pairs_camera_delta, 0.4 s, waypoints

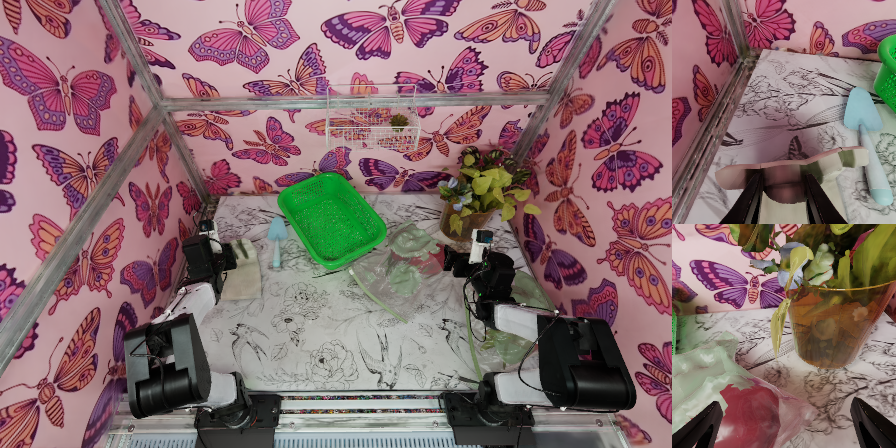R 371 73 901, -4 -54 84, 100 3 6, 91. L -338 74 911, -15 -31 94, 98 -17 10, 30. Camera 891, -2 -63 -78

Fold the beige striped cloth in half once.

R: position x=+0 y=+0 z=+0 | L: position x=+14 y=+29 z=-24 rotation rx=+12.2 ry=-1.3 rz=+2.9 grip=-3
